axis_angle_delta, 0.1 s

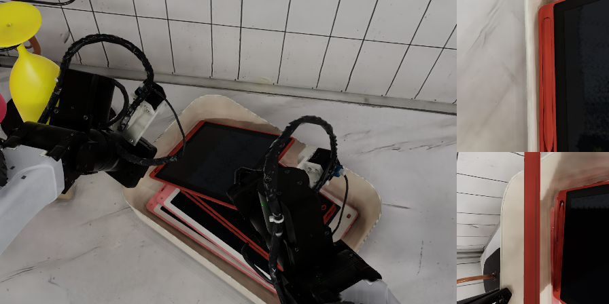R 493 38 126, 75 44 -49, -26 -48 -84, 5. L 540 203 77, 49 -29 -82, -50 -87 1, 3. Camera 160 24 766, 50 6 -86, 13 -99 1

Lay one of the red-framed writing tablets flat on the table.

right position: 0.2 0.3 -0.2; rotation: -0.96 0.27 0.01 5.0; gripper: 0.0
left rotation: 0.76 -0.26 0.60 0.7; gripper: 0.0
